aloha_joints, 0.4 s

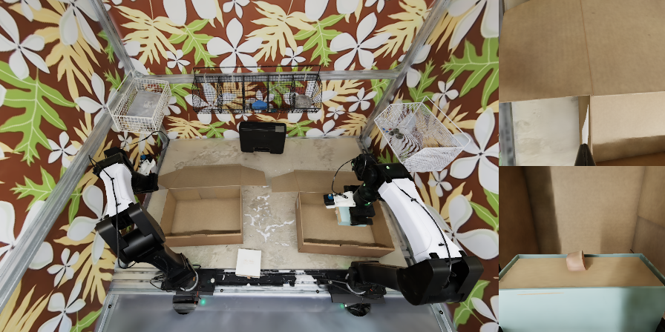R joints 4 74 72 -86 0 -82, 204 -286 186, 1 1 -100, 100 -7 1, 91. L joints 34 95 87 -72 16 28, 301 454 181, 28 -13 -95, 4 -99 15, 0. Camera -103 47 878, 59 4 -80, 2 -100 -4
[0.593, 1.656, 1.518, -1.253, 0.288, 0.496, 0.00, 0.075, 1.300, 1.264, -1.504, -0.008, -1.436, 0.96]

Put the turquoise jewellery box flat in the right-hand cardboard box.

[0.626, 1.675, 1.544, -1.336, 0.314, 0.520, 0.00, 0.075, 1.300, 1.264, -1.504, -0.008, -1.436, 0.92]
